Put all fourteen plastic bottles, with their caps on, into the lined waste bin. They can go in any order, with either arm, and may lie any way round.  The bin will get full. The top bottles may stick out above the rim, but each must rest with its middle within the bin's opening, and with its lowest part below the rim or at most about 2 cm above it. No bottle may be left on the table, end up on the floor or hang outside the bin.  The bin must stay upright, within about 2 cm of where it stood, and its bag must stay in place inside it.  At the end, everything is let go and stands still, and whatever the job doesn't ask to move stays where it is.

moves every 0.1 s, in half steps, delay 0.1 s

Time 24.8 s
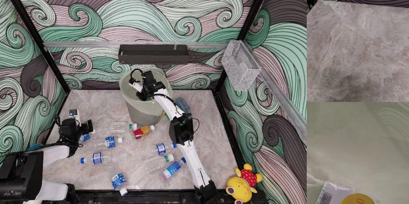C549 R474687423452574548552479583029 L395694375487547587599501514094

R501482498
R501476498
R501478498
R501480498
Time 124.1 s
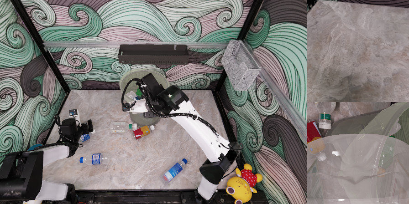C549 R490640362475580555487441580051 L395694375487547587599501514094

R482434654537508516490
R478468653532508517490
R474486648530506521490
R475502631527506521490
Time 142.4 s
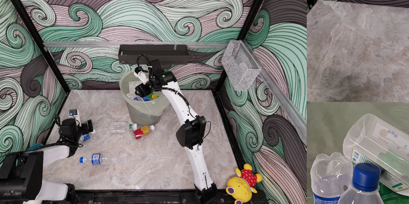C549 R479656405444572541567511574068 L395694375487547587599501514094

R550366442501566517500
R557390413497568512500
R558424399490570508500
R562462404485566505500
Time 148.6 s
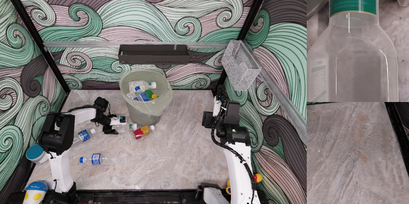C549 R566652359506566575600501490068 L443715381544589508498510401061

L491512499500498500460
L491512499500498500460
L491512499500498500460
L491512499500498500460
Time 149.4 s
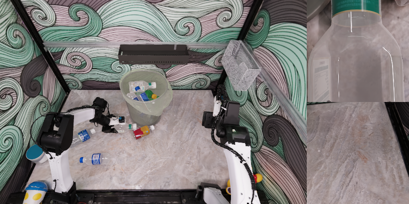C549 R566652359506566575600501490068 L442714381546588509496512401052

L490304470530528493490
L498294466531532491490
L504296460531532491490
L505304454529532492490
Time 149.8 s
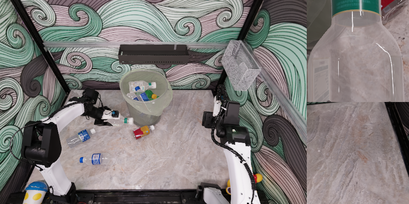C549 R566652359506566575600501490068 L440687379550585517485528405052

L510308454529530492490
L515312457530528493490
L523318467532524494490
L529322476534520495490
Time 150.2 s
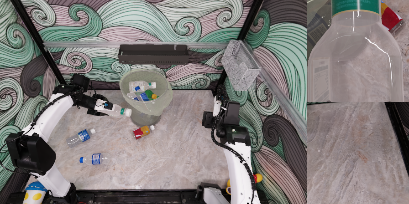C549 R566652359506566575600501490068 L442658377555579525474545415052

L540338497537516497490
L551360513538512500490
L562404541534508507490
L564432563535500512490
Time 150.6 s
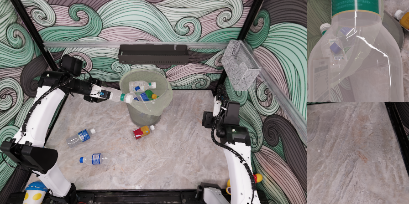C549 R566652359506566575600501490068 L448630379560570539469565431052

L565460581538494519490
L565474588542490524490
L564490590543488529490
L562498590546488531490
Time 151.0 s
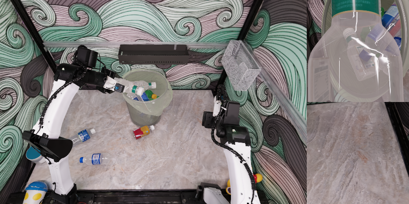C549 R566652359506566575600501490068 L461626390555568549461573444052

L553516578543490536490
L548524567539492539490
L539526555536496541490
L534528547533498542490
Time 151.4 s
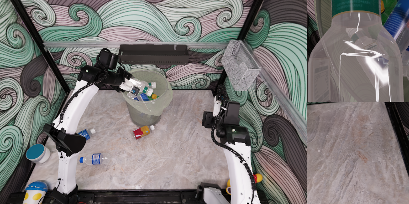C549 R566652359506566575600501490068 L473634399543569558447571454052

L524528534530498540490
L516522527526500537490
L506504520520498524490
L499484516518496513490
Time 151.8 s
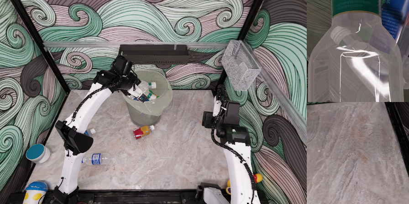C549 R566652359506566575600501490068 L479644403530572562432562461052

L496474514516496505490
L498468511514496500490
L500468507513496498490
L501470506511496497490
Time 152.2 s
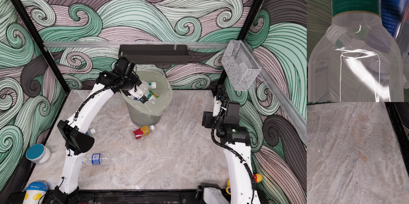C549 R566652359506566575600501490068 L479645404527572564429560463052

L501472503510498499490
L502474501508498498490
L501476498507500497490
L501480498
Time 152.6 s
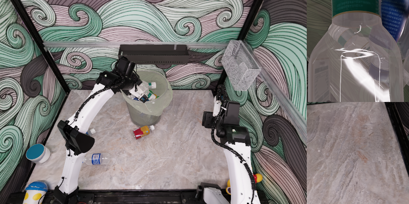C549 R566652359506566575600501490068 L479644405526570566429561464052

L499484497
L498486496
L496488495
L499488494
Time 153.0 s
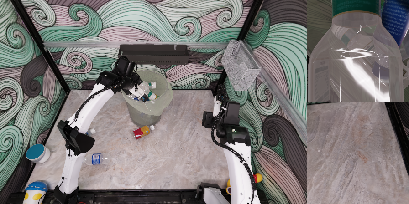C549 R566652359506566575600501490068 L479643405526569567430562465052

L498494496
hold
L500506500
L500510500
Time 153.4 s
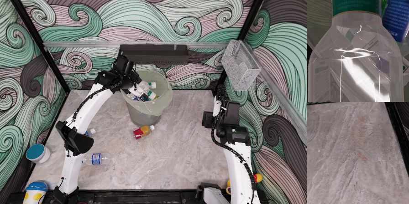C549 R566652359506566575600501490068 L479640404527568568430563465052

L499510502
L499510502
L499506502
L499506502
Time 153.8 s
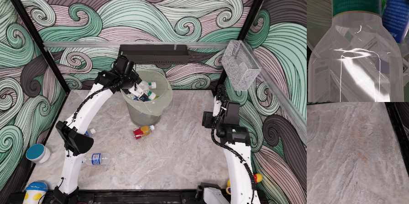C549 R566652359506566575600501490068 L479641404527568568430562465052

L499506502
L499506502
L499506502
L500506500499500502516
L500506500499500502516
L500506500499500502515
L500504500
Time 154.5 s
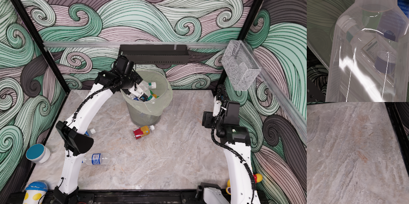C549 R566652359506566575600501490068 L479641404527568568430562465066

L500504500
L500504500
L493496500500482500500
L486490500504464498500
